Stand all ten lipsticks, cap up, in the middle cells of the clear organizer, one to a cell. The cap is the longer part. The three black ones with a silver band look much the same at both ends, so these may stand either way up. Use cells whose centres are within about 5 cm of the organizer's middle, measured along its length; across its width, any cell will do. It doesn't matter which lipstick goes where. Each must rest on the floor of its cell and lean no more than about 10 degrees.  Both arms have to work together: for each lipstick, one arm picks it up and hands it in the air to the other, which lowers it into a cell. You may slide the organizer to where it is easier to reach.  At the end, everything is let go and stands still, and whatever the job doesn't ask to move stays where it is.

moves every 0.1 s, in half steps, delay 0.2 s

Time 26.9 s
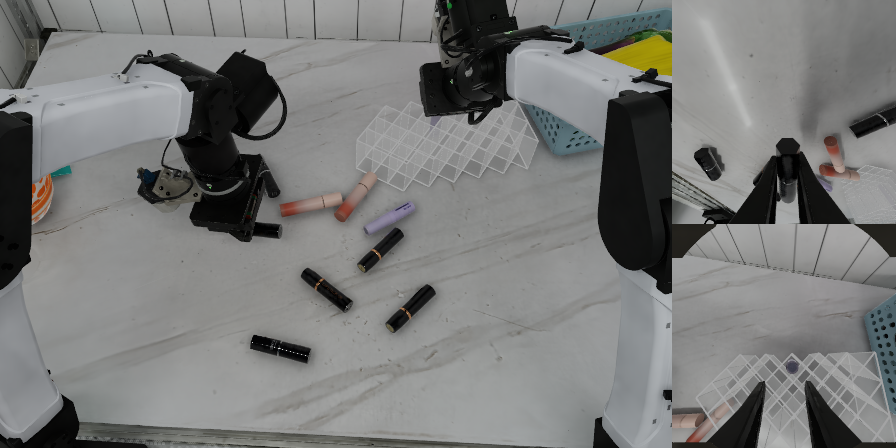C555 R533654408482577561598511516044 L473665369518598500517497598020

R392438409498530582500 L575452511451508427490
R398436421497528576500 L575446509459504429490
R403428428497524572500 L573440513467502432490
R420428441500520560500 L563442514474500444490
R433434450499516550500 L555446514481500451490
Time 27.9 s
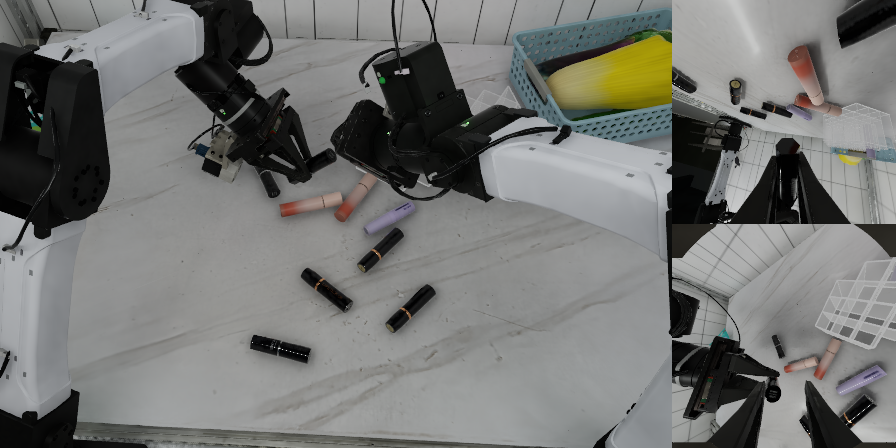C555 R503646380454564561578562493044 L492656379566570471524517596020

R496460498509502509500 L504478498495500490490
R496460498509502509500 L504480500495500490490
R498460498509502509500 L502482498495500490490
R498464498509502507500 L502484500497500492490
R498478500506502506500 L500490500
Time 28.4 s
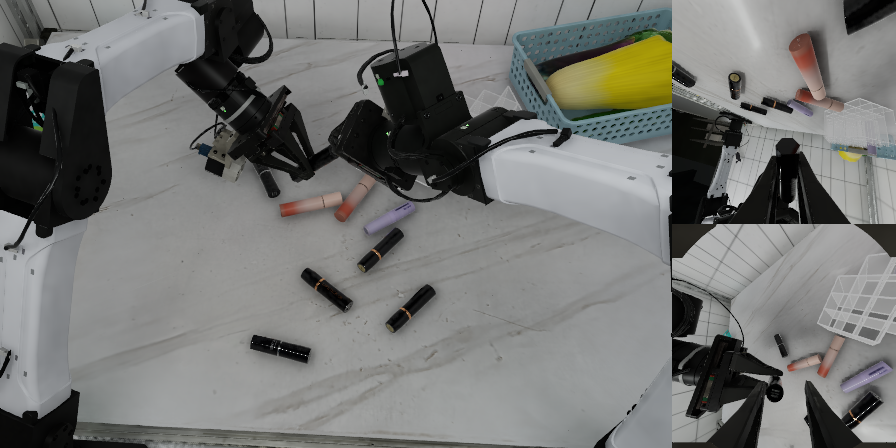C555 R502643379452562563575565493044 L493654379568567470525518595019

R498494500 L500494500
R500506500
R502508500
R502506500
R500504500
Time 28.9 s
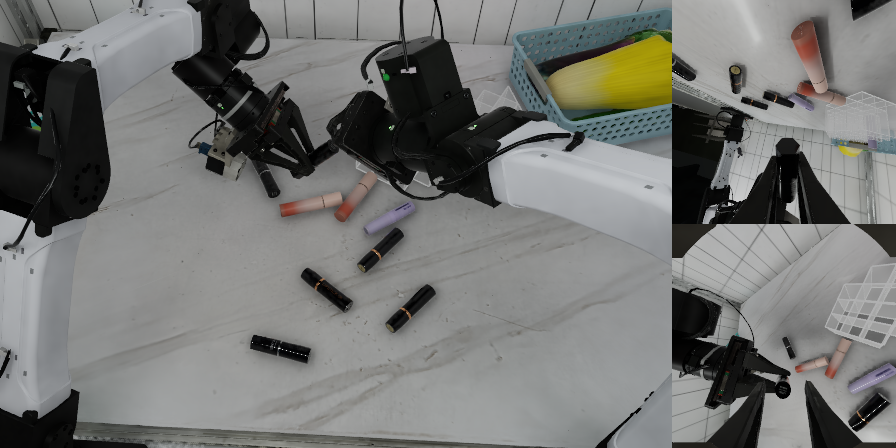C555 R502641379452559565574567494044 L493653379569565469525518595019

R500504500
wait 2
R490506495
R479510489
R471522492
R470532498
R474540506
R478544507
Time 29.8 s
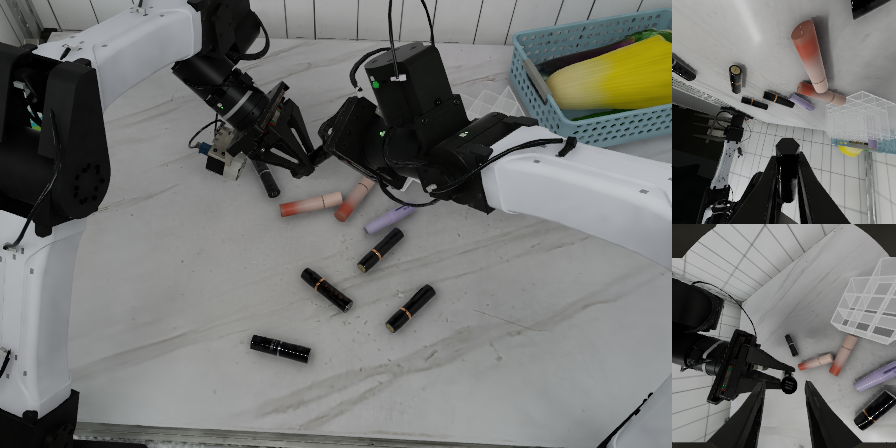C555 R497642378451558565574567495044 L493653379569565469525518595019

R484534505
R488524505
R492516505
R496514504
R498516504
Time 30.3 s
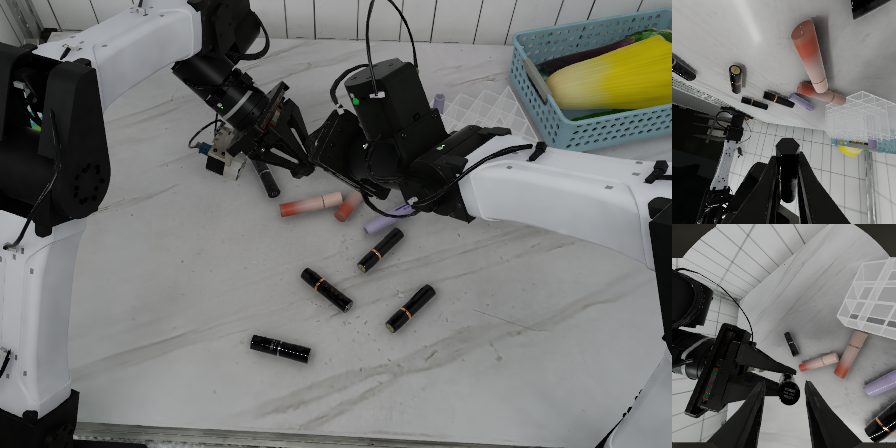C555 R495645378451559565574567495044 L493653379569565469525518595019

R498518502
R498518502
R500518502
R500516500498500496468
R500508500498500498468
